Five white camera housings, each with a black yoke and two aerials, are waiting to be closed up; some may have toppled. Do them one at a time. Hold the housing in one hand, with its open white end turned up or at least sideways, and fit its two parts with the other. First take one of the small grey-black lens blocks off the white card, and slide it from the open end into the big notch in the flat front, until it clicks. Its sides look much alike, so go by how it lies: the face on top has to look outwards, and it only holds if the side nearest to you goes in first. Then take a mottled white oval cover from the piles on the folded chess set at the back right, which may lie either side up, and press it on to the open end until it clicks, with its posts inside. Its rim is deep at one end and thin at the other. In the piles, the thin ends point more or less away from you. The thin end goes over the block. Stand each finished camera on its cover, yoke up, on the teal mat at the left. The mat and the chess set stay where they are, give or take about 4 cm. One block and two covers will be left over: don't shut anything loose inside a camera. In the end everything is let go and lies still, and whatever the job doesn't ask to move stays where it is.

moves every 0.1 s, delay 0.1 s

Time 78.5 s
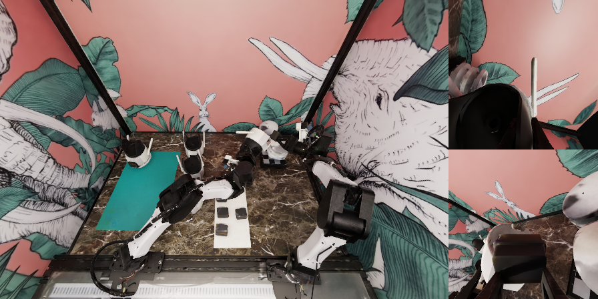C551 R569647384432524570560573533041 L530651382509490599454411495016

R494497504 L498501499500499499490
R493498503501500501490 L497502500
R495498502 L497503500
R494498502500501501490 L497504500499498501490
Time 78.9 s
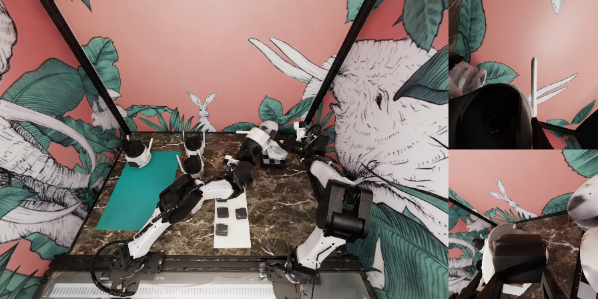C551 R566646384431523569560572535041 L530651382509489599453412495016

R494499502499501501490 L496505500499497501490
R493500502499500502490 L495505500498497502490
R493499501497501503490 L495506500498497502490
R494499501495501505490 L496507501498497502490
